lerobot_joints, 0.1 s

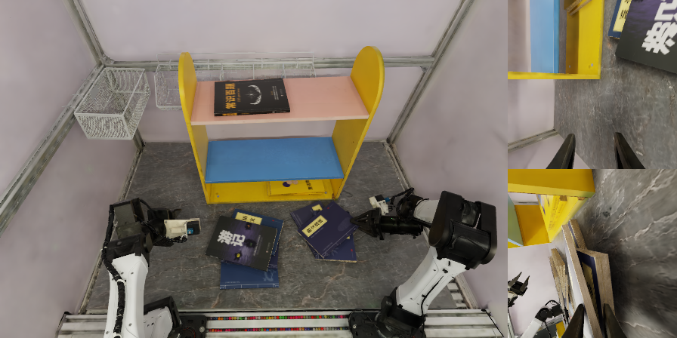R joints -25 108 51 -38 -60 -6, 310 -287 41, 34 80 -49, -18 -46 -87, 19. L joints 18 49 38 -36 32 99, 265 291 171, 70 -33 -63, -68 -6 -73, 36. Camera -134 71 872, 64 -1 -77, -2 -100 0
{"right_j1.pos": -25.1, "right_j2.pos": 107.9, "right_j3.pos": 50.8, "right_j4.pos": -37.9, "right_j5.pos": -60.5, "right_j6.pos": -6.1, "right_grip.pos": 20, "left_j1.pos": 17.8, "left_j2.pos": 49.5, "left_j3.pos": 38.2, "left_j4.pos": -35.6, "left_j5.pos": 31.5, "left_j6.pos": 98.7, "left_grip.pos": 39}

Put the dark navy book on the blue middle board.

{"right_j1.pos": -29.3, "right_j2.pos": 115.8, "right_j3.pos": 55.0, "right_j4.pos": -53.8, "right_j5.pos": -72.1, "right_j6.pos": -26.2, "right_grip.pos": 0, "left_j1.pos": 17.8, "left_j2.pos": 49.5, "left_j3.pos": 38.2, "left_j4.pos": -35.6, "left_j5.pos": 31.5, "left_j6.pos": 98.7, "left_grip.pos": 40}
